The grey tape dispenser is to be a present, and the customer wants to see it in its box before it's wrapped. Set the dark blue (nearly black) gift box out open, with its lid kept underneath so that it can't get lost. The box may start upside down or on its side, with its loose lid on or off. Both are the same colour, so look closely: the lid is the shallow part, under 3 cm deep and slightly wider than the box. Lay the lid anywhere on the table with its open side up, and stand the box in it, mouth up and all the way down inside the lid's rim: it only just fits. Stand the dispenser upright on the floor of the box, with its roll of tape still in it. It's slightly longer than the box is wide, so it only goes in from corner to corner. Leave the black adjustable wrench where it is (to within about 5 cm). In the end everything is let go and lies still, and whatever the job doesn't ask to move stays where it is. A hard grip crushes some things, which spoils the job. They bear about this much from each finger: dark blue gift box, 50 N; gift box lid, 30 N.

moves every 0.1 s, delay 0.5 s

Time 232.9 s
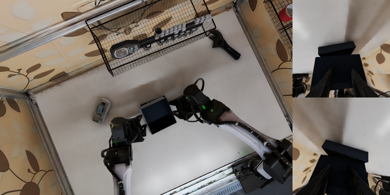C586 R534728245434575498537531412041 L495722235544578545464470588041

R512517487490499496500 L518527492490502495500
R511519486490499496500 L518526492490502495500
R509522487490500496500 L517525492491502496500
R508524487490500495500 L517523493491503496500
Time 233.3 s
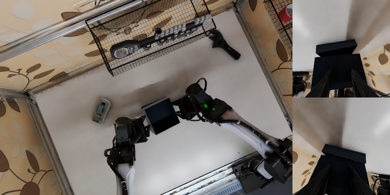C586 R537729244436577495538526411041 L498722234546578543463473589041

R507525488490500495500 L516521493492503496500
R506527488489500495500 L515520494493503495500
R505530488489500495500 L515516495494503495500
R505532489489500494500 L516514496495503495500
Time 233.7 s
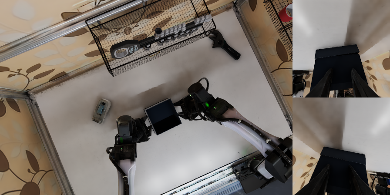C586 R540730243437577492538522410041 L500727233548579538462480590041

R505532490489500494500 L516513497495503495500
R505531490490500494500 L516512497495503495500
R504527491491500495500 L515511497496503496500
R503521491492500496500 L513511497496503497500
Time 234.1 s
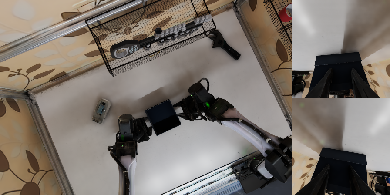C586 R541731242438578490539519410041 L501732232549581534461485591041

R503520491492500496500 L513510497496503497500
R503520491492500496500 L513510496496503497500
R503520491493500496500 L513511496496503497500
R503520490493500496500 L513511496496503497500
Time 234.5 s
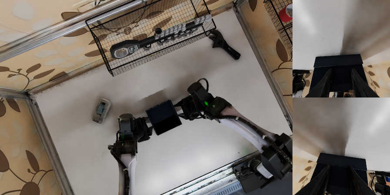C586 R542734242439578487539516409041 L502733232550580533461488591041

R503521490492500496500 L513511496496503497500
R503521491492500495500 L513510496496503497500
R507518495493500495500 L507510495496503497540
R511515499493500495500 L500510494496503497540
R517508504493500496500 L492505492496503498526
R522501510494500495500 L483500490496503499505
R532492515495501494500 L474490488497503500500
R541486516496502491500 L468483485496503502500
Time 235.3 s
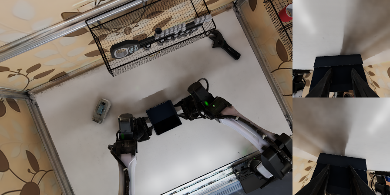C586 R542734242439578487539516409041 L502733232551580532461488591041

R551486515496503489500 L466482484497504505500
R555485513496503488500 L468480484497506508500
R553490510496503487500 L474482484498508508500
R556496509495502486500 L476488486498510510500
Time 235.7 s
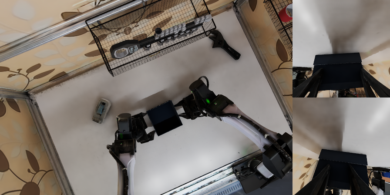C586 R542730242435574483541515410041 L502732232555577531463489592083

R558500509494502486500 L476495486499512510500
R561501510493502486500 L475499486499513511500
R550506505493502487500 L478506486497510510500
R537511497493501487500 L476511486496512511500
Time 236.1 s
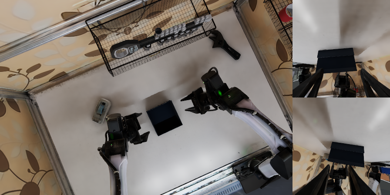C586 R550719249433572484540517410041 L496725232557576531467487593083

R527517491493501487500 L473515487497516513500
R522517491493501488500 L468516490498519515500
R521517493494501488500 L465516489499521517500
R520517494494502488500 L465517487499523518500
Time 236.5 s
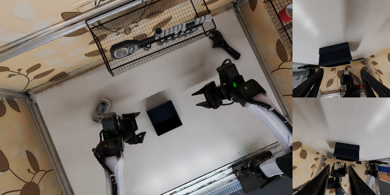C586 R559713254433573485539517410041 L493718233557577530477480595083

R519517495495502489500 L466518485499524519500
R516515497496502490500 L465519485499524519500
R513513499497502492500 L464520485499524519500
R510511500497502494500 L463520485499524519500
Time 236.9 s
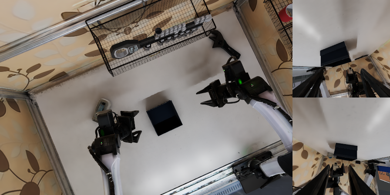C586 R564712255434573485540517410041 L489715236556578527494470595083

R505509500498501496500 L463521485499524519500
R502507500 L464520485498524519500
R500506500 L464520485498525519500
R499503500 L463519485498525519500
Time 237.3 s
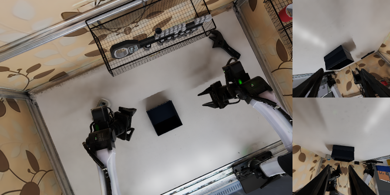C586 R566713253438576483540512409041 L484713239553582524519461590083

L462519484498525518500
L462519484498525518500
L462519484499525519500
L462519484499525519500
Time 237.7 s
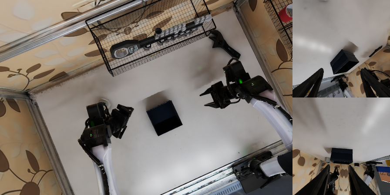C586 R569714253441579482540509409041 L479713241547585521543456579083

L462518485499525519500
L461518488499525519500
L461518487499525519500
L461518486498525519500
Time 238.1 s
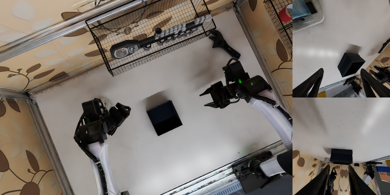C586 R569715253442579482540508409041 L474712244542589520564456562083

L461518486498524519500
L461517487499524519500
L461518487499524519500
L460518488499525519500
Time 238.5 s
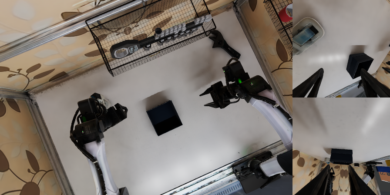C586 R569715253442579482540508409041 L470712246536591520582459541083

L459518491500525519500
L459519491500525519500
L460520490500524519500
L461520492500523519500
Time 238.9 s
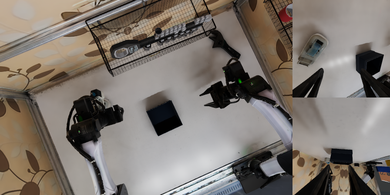C586 R569715253442579482540508409041 L465711247530593521593467518084

L462520493500521518500
L465521491498518517500
L469521489496512514500
L470522488495510513500
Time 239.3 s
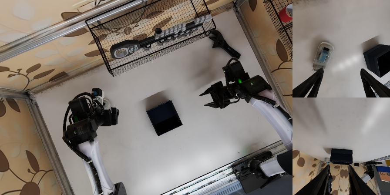C586 R569715253442579482540508409041 L461711248524594523597477493084

L470520488496509513500
L469519489496510513500
L468517489497510513500
L470511490497508512500
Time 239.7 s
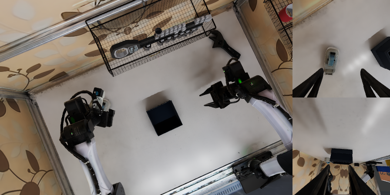C586 R569715253441579482540508409041 L457711249520594527595488472084

L473512489496504511500
L476512487494502510500
L477513487494500509500
L478512486493499508500
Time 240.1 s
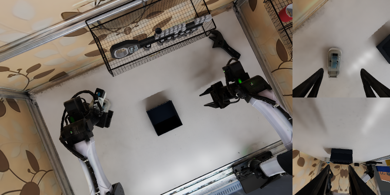C586 R569715253441579482540508409041 L455714249519594527592493462084

L478512486493499508500
L480511487493499507500
L486510488494499506500
L492509492495499504500
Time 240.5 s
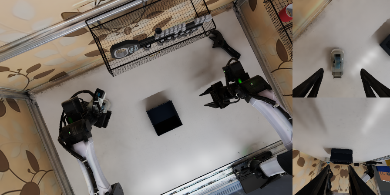C586 R569715253441579482540508409041 L454714250517594529590497457084

L498507495496499502500
L500504498
L502503500
L502502501
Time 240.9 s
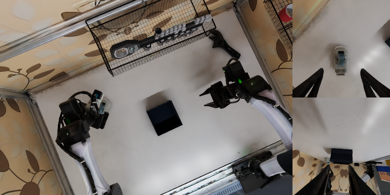C586 R569715253441579482540508409041 L450715248513595527590500457084

L502499502
L502497502
L502496503
L501497502
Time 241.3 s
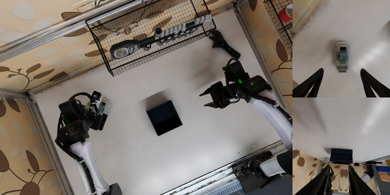C586 R569715253441579482540508409041 L448717246510597524591501458084

L501497502
L501498501
hold
hold
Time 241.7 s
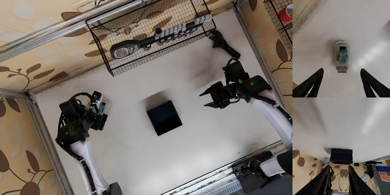C586 R569715253441579482540508409041 L448718246510597523591501458084

L502506503
L504513504
L505524507
L506529508
L506521511
L504519512503500501500
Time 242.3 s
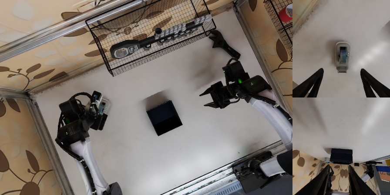C586 R569715253441579482540508409041 L448718246510597523591501458084

L503518510
L503521507
L503520506
L503517505
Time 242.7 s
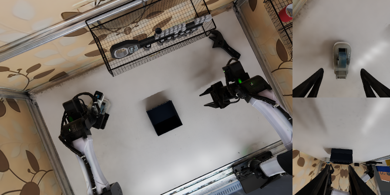C586 R569715253441579482540508409041 L449724247511597522591499459084

L503516504
L503517503
L503519502
L504520502
